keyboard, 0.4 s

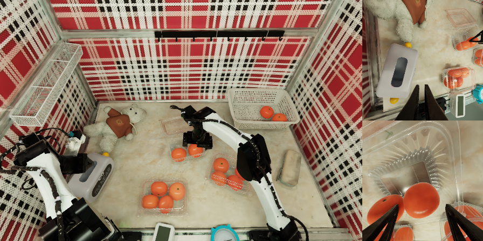R 73 821 507, -3 100 4, 100 4 -8, 89. L -349 680 347, 27 86 44, 96 -27 -6, 12. Camera 890, 0 77 64, 100 0 0

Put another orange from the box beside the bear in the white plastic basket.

R> a2 f16 w1 L> x1
